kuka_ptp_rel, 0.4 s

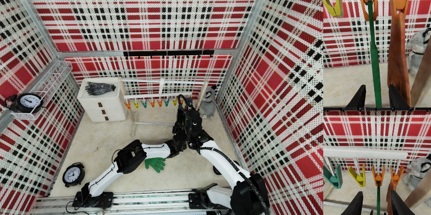R joints 25 70 52 10 19 3, 400 -178 308, 98 10 -15, 10 -99 -1, 41. L joints -62 145 104 46 -59 7, 419 -178 167, 100 -5 4, -5 -100 -5, 32. Camera -122 -62 885, 67 1 -75, 1 -100 0

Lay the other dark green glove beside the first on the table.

R: GRIP(42.2)
L: PTP_REL {A1 1.18, A2 2.32, A3 3.42, A4 0.63, A5 0.26, A6 0.54}
L: GRIP(32.4)
